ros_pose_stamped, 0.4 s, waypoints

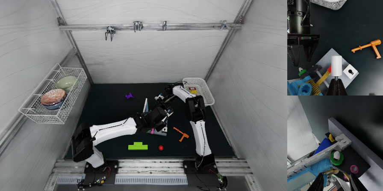R 372 -47 98, -36 78 -52, -9 -58 -81, 37. L 230 -75 192, 51 -51 -69, -81 -55 -19, 4. Camera -134 37 862, 65 1 -76, 0 -100 -1
right_pose: {position: {x: 0.3717, y: -0.0472, z: 0.0977}, orientation: {x: -0.870, y: -0.044, z: 0.181, w: 0.456}}
right_gripper: {position: 0.0371}
left_pose: {position: {x: 0.2297, y: -0.0745, z: 0.1919}, orientation: {x: 0.795, y: -0.461, z: 0.382, w: 0.100}}
left_gripper: {position: 0.0040}

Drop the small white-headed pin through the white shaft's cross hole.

right_pose: {position: {x: 0.3775, y: -0.0788, z: 0.1981}, orientation: {x: -0.858, y: -0.146, z: 0.043, w: 0.490}}
right_gripper: {position: 0.0408}
left_pose: {position: {x: 0.2844, y: -0.0299, z: 0.3059}, orientation: {x: 0.599, y: -0.563, z: 0.570, w: 0.014}}
left_gripper: {position: 0.0000}
